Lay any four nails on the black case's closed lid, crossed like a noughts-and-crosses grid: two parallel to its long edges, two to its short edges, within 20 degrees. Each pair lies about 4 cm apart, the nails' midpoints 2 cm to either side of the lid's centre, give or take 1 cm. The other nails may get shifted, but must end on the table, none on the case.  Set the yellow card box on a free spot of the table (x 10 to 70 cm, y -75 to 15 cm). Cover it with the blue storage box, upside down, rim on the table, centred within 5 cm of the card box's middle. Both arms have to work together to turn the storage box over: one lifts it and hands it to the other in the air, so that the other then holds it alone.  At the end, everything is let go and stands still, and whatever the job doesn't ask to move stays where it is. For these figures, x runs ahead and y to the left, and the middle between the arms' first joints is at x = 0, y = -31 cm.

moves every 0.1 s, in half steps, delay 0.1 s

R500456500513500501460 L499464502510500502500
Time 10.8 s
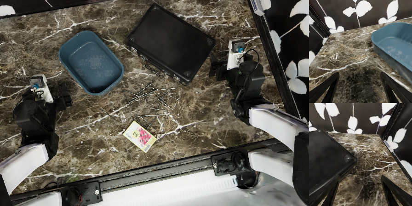C579 R567667325491543590599492513092 L410673297478544587597516516092

R500414500527500504460 L498426504522500506500
R491392482525494503460 L519406491521498499500
R481394465517490501477 L542404478517496492500
R474444448494486495486 L564446462498494481500
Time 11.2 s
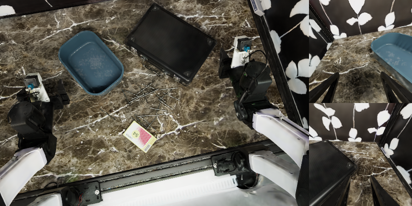C579 R567652324490530595599493513032 L412660297478534592597515518092

R463490443474482490500 L574496451480490473500
R462520449467480486500 L559534450467488471500
R464526445462480487500 L553542448463484471500
R462524440460480486500 L553530448464482472500
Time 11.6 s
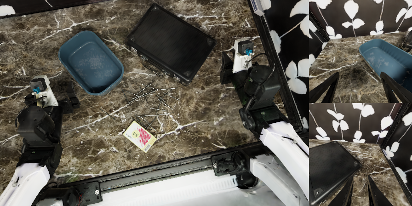C579 R563651316484540590597491522030 L425659291483544588598505517092

R463514443464480487500 L554512455471482473500
R463510443467480486500 L553508452473482474500
R467514438465480486500 L553512450471480473500
R468514441467480486500 L551512449472480476500
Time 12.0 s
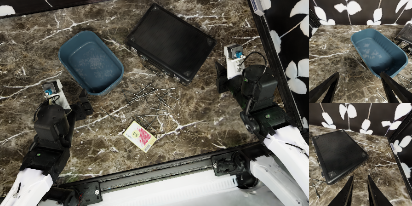C579 R556653308478556580594490533030 L437661285487558581598495520092

R471510440467482486500 L553508448472476476500
R471508440467482486500 L553506448473474478500
R471506440468482487500 L553506448473472478500
R472508438468484487500 L550512446470470484500
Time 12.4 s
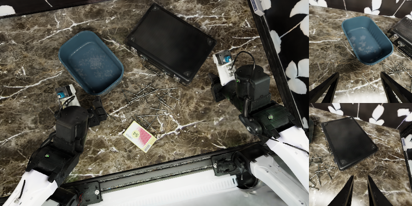C579 R551653300474569568589490544030 L450661278491569572596486526092

R473512436465484486500 L549516443468466487500
R474512439464486487500 L549514443469466490500
R475508440464486487500 L547512443470462493500
R475508435464486487500 L545510442471458495500
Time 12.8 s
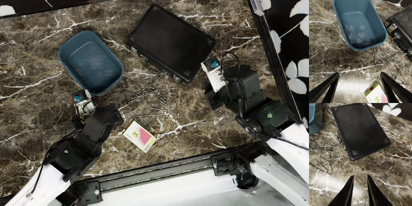C579 R546655292473580553584492554030 L463663271491579560591483537092

R476508438466486488500 L538508447474460499500
R475508435466486488500 L537508445473458501500
R474508433464486487500 L536508442472458502500
R475504435468488489500 L533506445474462503500
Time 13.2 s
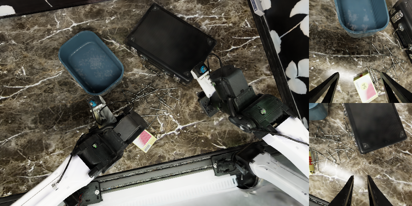C579 R541657284475589538578496562030 L475665266486587548584484552092

R486500454477492493500 L536506442471462504500
R498498471485498495500 L532506442471464504500
R501496483490502498500 L531506444471466504500
R499494488494500499500 L513506449477474507500
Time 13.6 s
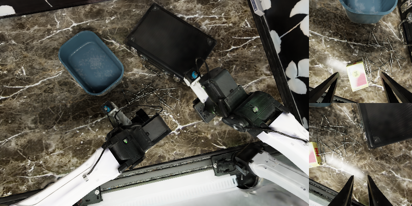C579 R540658279477593529576498565030 L485666260483591537575488565092

R498492490 L502510454478476509500
R497490492 L497512459480480510500
R496492494 L499514464481482511500
R498494495 L497512468482486509500
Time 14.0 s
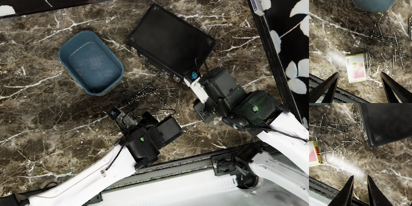C579 R539657278477593528576499565030 L489668256480594528568492573092

R500498496 L496508471484488510500
L493506472487490509500
L493506472487492509500
L493506472486492511500
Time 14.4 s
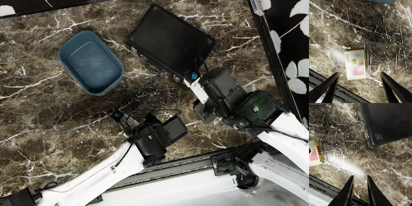C579 R540657278477594527576500565030 L492670255480595524565494576092

L492504474488492512500
L488502479490494513500
L482498478490496513500
L478496481492498512500
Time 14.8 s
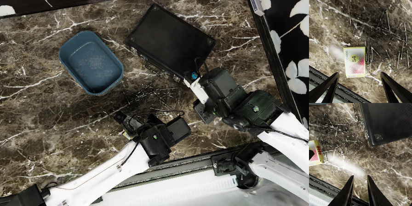C579 R540657278477594527576500565030 L493671254480596521563496578092

L479496483492498512500
L479496483492498512500
L479496483492498512500
L480496486494500513500
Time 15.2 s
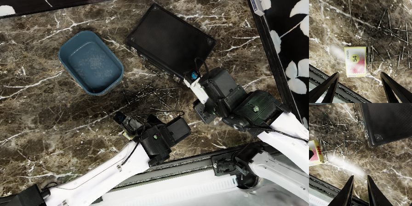C579 R540657278477594527576500565030 L493671253479596520562497578092

L482498487495500511500
L486500491497500507500
L491500496
L496500500
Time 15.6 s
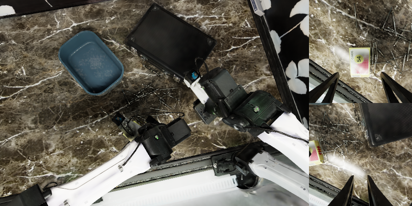C579 R540657278477594527576500565030 L491671251475595518562501579092

hold
hold
hold
L516516490497500496493
L528528478496498494493
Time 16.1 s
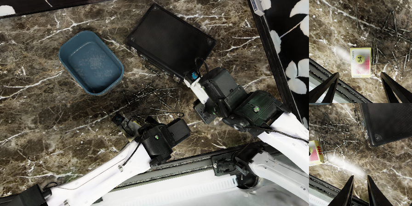C579 R540657278477594527576500565030 L491671251475595517562502579090

L529530476494498493500
L523538484497498492500
L512542493499498493500
L506538496
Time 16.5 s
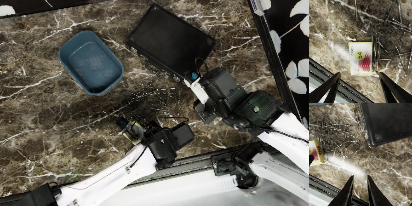C579 R540657278477594527576500565030 L494675248476596516562502579086

L507538499
L509534500
L507532499
L505528498
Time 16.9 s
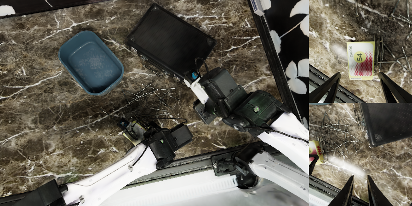C579 R540657278477594527576500565030 L494679248476596516562502579086

L505526498
L505526498
L504526497
L504524497
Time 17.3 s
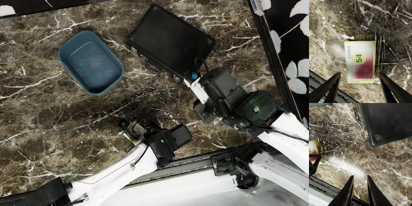C579 R539657278477593527576500565030 L494682249477596517562501579086

L502522496
L502518496
L502514496
L502512496
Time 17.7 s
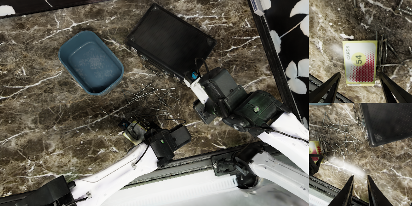C579 R539657278477593527576500565030 L494683249477596517562501579086

L502510496
L502510496
L502510496
L499510497
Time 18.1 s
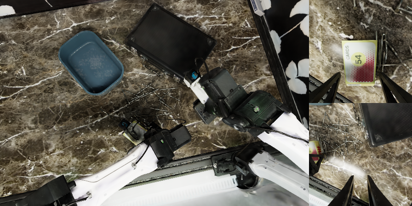C579 R539657278477593527576500565030 L494684248478596516562501579086

L499506497
hold
hold
hold
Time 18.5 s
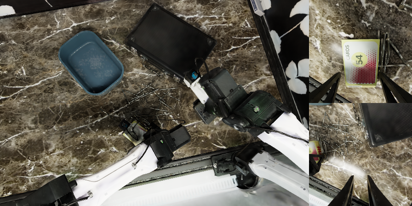C579 R539657278477593527576500565030 L494684248478596516562501579086

hold
hold
R500502500500500500510 L500500500499500502494
R500502500500500500510 L500500500499500502494
R500500500500500500506 L500500500500500500488
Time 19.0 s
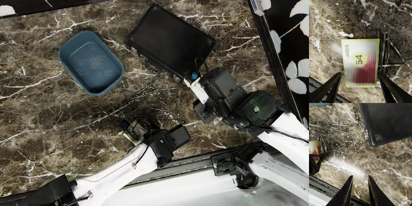C579 R539657278477593527576500565039 L494685248478596516562501579081

L499498502500500500488
L499496502500500500488
L500496500500500500488
L500496500500500500488
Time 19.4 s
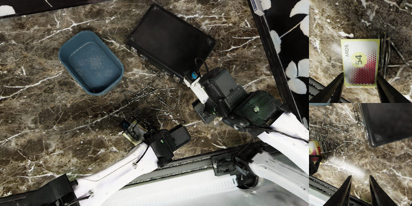C579 R539656278477593527576500565039 L494685248478596516562501579065

L500498500500500500488
L500498500500500500494
L500498500500500500494
L500498500500500500494
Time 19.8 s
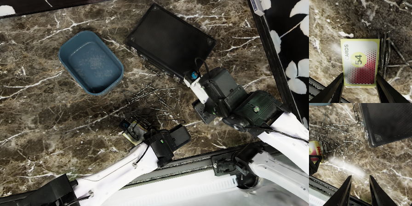C579 R539656278477593527576500565039 L494685248478596516562501579065

L500496500500500500504
L507468503505500489500
L512438508511500481500
L517416510515500472500
L508398517519502469500
L495396520518502471500
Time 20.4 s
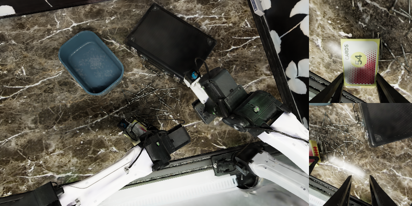C579 R539656278477593527576500565039 L497676249488597521561491579065

L485412517515504478500
L463432527510508489500
L446446534505512498500
L432452541504514502500
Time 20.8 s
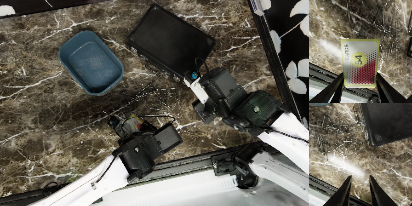C579 R539656278477593527576500565039 L492664253496597526560482578065

L451464528504514502500
L454460527504518502500
L452458531504518502500
L442450539504520502500
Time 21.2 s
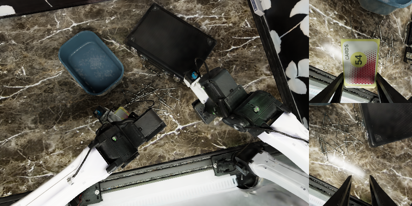C579 R539656278477593527576500565039 L483660257494597524564486576065

L457452535507514499500
L461448535508518497500
L459448536508520497500
L446442543507520499500
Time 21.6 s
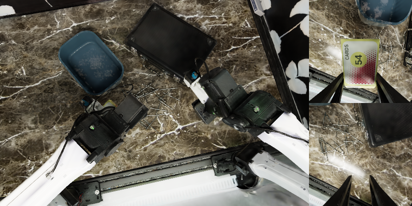C579 R539656278477593527576500565039 L474656262494597522567488573065

L461450537510516498500
L461448535510518498500
L458448538509520500500
L445440547509520500500
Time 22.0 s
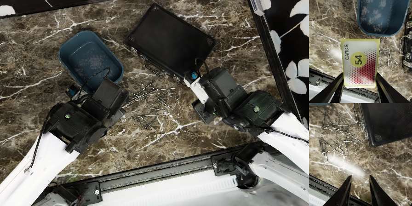C579 R539656278477593527576500565039 L466651267494597522571489570065

L459450540511516501500
L459458536511520501500
L453462538508522502500
L441456550508520502500
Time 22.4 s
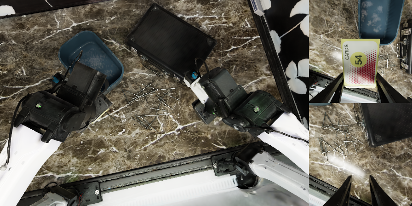C579 R539656278477593527576500565039 L457645272494597522574490566065

L456460546511516501500
L458480547507520503500
L454496547505522504500
L440500558505522504500
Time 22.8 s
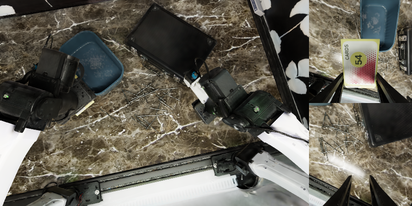C579 R539656278477593527576500565039 L447642277494597522577491563065

L454494551510518502500
R474502517501500503500 L459500554512520503500
R449502533 L459510558513522501500
R426504549501502507500 L448520568513522501500
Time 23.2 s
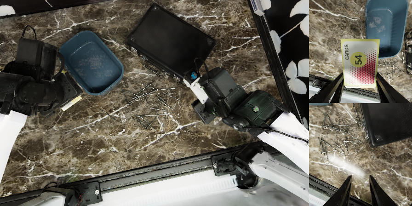C579 R537657279477594526575500566039 L438644281494598519581494558065

R439502544503504508500 L458516562514516502500
R438498546504504511500 L459520563514518502500
R433496548504504511500 L458526562514518502500
R417498558504504511500 L447538566512520503500
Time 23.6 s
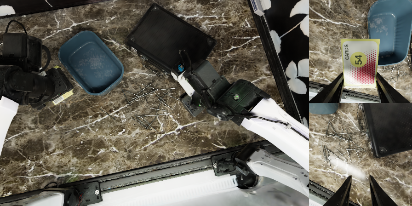C579 R528657285475593527575501566039 L430649286494598519584494554065

R437502545505504509500 L456530556512514503500
R437502543504504511500 L457532557514516504500
R434500546504504511500 L455534558514518504500
R418500556504502511500 L445542565513518506500
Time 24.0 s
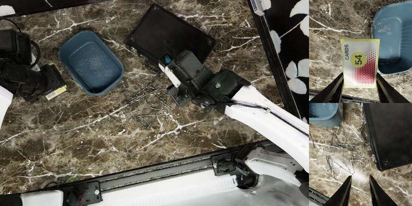C579 R519657291473592528576503565039 L422654291494598519586495550065

R435504544502502510500 L454534556511514505500
R436504543500502509500 L453534557513516506500
R433504544500502509500 L450530563515518505500
R418504552501502512500 L440534571515518505500
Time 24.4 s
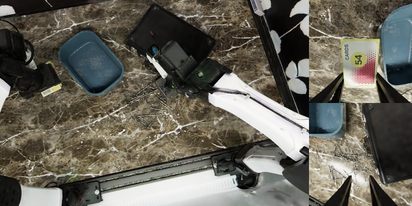C579 R509657298470591529576504565039 L415662295495598517589497546065

R436508538500502509500 L450522563515514505500
R438510537500502509500 L449520566516514508500
R432508541500502509500 L445516569518516509500
R418508552501500512500 L435524578518518509500
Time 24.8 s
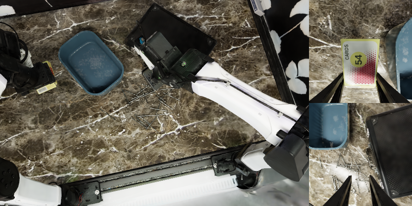C579 R499657305467590530576506565039 L407669299494599516591499541065

R436512538500500509500 L447520566516514508500
R438514537500500509500 L448526559514514507500
R433512539499502511500 L452530559516514508500
R417510549499500511500 L447540566516516508500
